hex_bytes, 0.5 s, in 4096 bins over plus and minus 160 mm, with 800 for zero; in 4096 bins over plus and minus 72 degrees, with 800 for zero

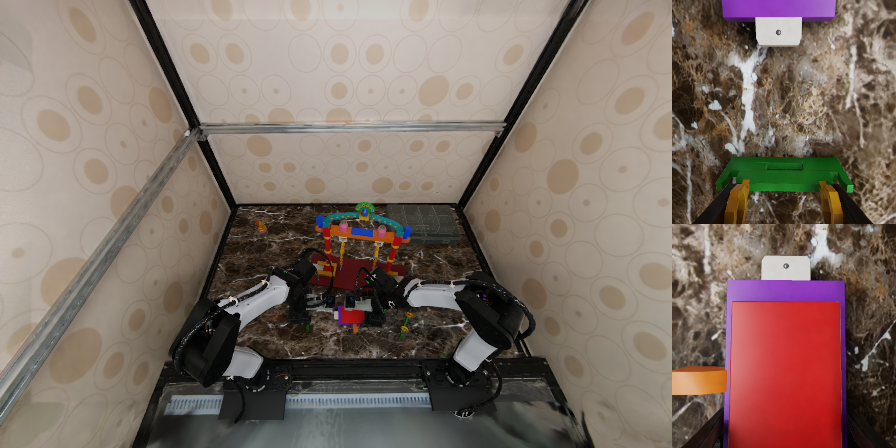R 97 880 317, -49 87 -3, -2 2 100, 67. L -98 845 309, 20 98 0, 2 -1 -100, 57. Camera 897, 0 76 65, 100 0 0

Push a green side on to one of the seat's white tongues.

8008008008008008006C48108088087FC8087FE001
